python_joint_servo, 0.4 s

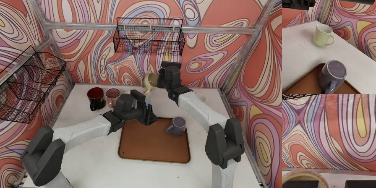R joints 24 116 102 -2 9 15, 561 -69 229, 93 25 -28, 20 -96 -20, 5. L joints -36 97 65 11 23 -13, 348 -44 169, 46 -82 -32, -75 -56 35, 45. Camera -85 -11 790, 69 5 -72, 6 -100 -1
right.servo_j([0.425, 2.023, 1.773, -0.042, 0.151, 0.254])
right.gripper.move(0.005)
left.servo_j([-0.630, 1.687, 1.130, 0.198, 0.403, -0.233])
left.gripper.move(0.045)

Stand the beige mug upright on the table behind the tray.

right.servo_j([0.372, 2.108, 1.991, -0.458, 0.191, -0.015])
right.gripper.move(0.000)
left.servo_j([-0.738, 1.841, 1.207, 0.135, 0.303, 0.031])
